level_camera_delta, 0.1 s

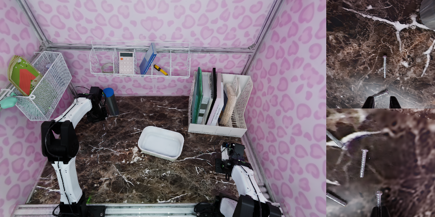R 310 850 317, 3 93 37, 99 2 -12, 3. L -360 785 561, -13 97 21, 93 4 36, 19. Camera 876, 1 77 64, 100 -1 0

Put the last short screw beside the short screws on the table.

R498511491497500501497 L500500500500500500501
